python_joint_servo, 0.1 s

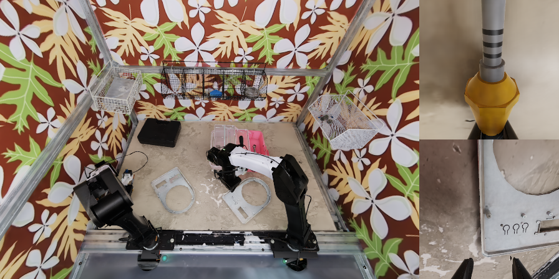R joints 48 117 92 -75 -2 101, 221 -41 73, -15 -11 -98, -79 -59 19, 35. L joints 41 92 49 -49 0 42, 175 462 29, -5 -4 -100, -2 -100 4, 20. Camera -127 65 865, 63 -1 -77, 0 -100 1
right.servo_j([0.843, 2.050, 1.602, -1.301, -0.036, 1.763])
right.gripper.move(0.035)
left.servo_j([0.711, 1.614, 0.851, -0.860, -0.009, 0.730])
left.gripper.move(0.020)

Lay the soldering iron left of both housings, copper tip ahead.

right.gripper.move(0.034)
left.servo_j([0.708, 1.639, 0.833, -0.788, -0.036, 0.701])
left.gripper.move(0.001)
